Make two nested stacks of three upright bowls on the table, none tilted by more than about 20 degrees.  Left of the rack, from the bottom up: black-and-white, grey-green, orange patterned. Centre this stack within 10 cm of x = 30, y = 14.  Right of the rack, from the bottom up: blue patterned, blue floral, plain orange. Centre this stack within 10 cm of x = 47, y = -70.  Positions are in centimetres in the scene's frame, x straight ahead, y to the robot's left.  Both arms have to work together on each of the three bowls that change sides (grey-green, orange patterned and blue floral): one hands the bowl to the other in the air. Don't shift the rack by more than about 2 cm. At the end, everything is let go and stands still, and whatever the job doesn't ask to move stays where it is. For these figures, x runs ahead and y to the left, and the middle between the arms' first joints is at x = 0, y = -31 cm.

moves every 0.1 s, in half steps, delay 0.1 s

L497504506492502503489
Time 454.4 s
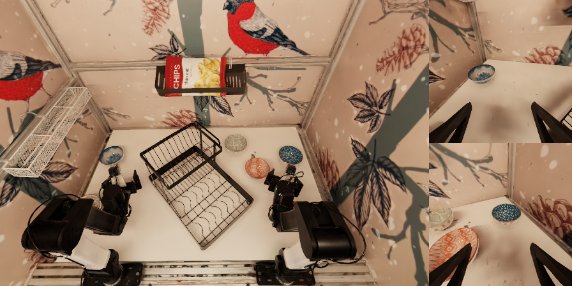C550 R574692367533526591593507464094 L397691366471520593596503529093

L494508514486506506489
L492508525476512510483
L489502537469516514489
L487504538462520516483
L492514534453522518488
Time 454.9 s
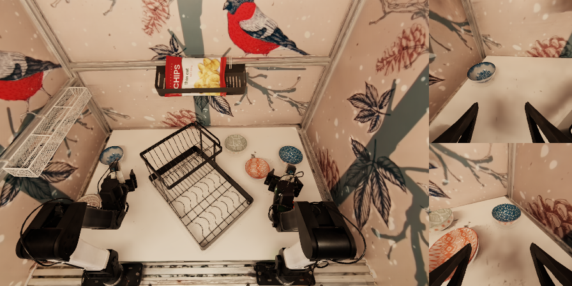C550 R574692367533526591593507464094 L395691371472530591596511525068

L492526528448524518483
L492528523445526518489
L489524520445526518483
L487522518446524517488
L489526517443524517494
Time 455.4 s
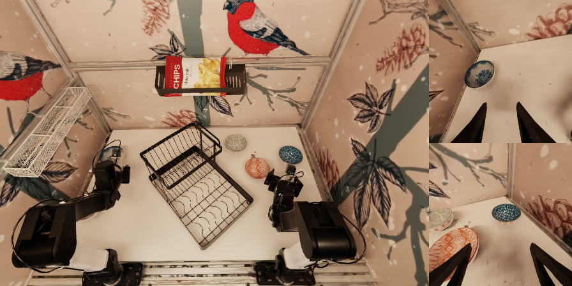C550 R574692367533526591593507464094 L391691378478552583596527509040

L486532514442524516500
L484530513442524516500
L483526508442524516500
L483524508443524517500
L483522506445524516500
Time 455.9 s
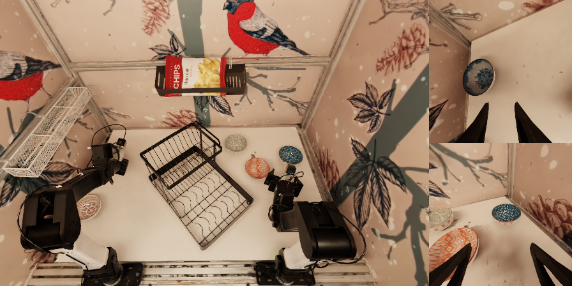C550 R574692367533526591593507464094 L387693386480574564592537485040

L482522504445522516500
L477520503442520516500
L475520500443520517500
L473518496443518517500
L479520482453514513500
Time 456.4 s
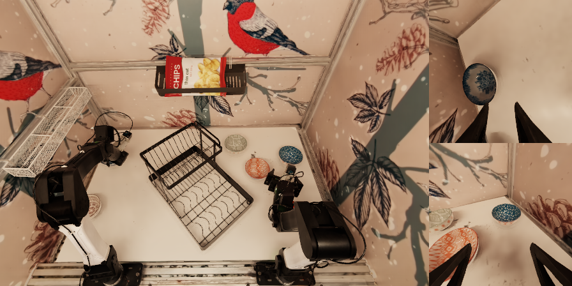C550 R574692367533526591593507464094 L384694393479586546585539465040

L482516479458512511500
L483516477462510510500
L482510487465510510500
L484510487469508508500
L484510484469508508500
